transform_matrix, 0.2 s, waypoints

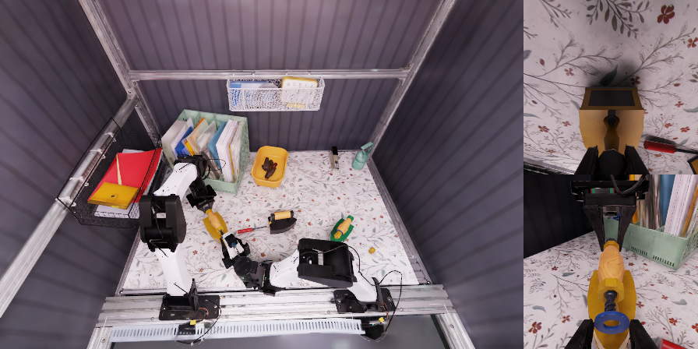R 206 183 102, 83 54 -12, 54 -84 -1, 26. L 340 271 103, -15 -9 -99, 54 -84 0, 21. Camera -118 57 883, 63 -2 -78, -4 -100 0
right matrix: 0.108 0.543 0.833 0.206 0.063 -0.839 0.540 0.183 0.992 -0.006 -0.124 0.102; gripper: 0.026
left matrix: 0.827 0.543 -0.145 0.340 0.536 -0.840 -0.088 0.271 -0.170 -0.005 -0.986 0.103; gripper: 0.021

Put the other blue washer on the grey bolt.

right matrix: 0.113 0.544 0.831 0.206 0.072 -0.839 0.539 0.182 0.991 -0.001 -0.134 0.098; gripper: 0.021
left matrix: 0.827 0.543 -0.145 0.341 0.536 -0.840 -0.088 0.271 -0.170 -0.005 -0.986 0.103; gripper: 0.010
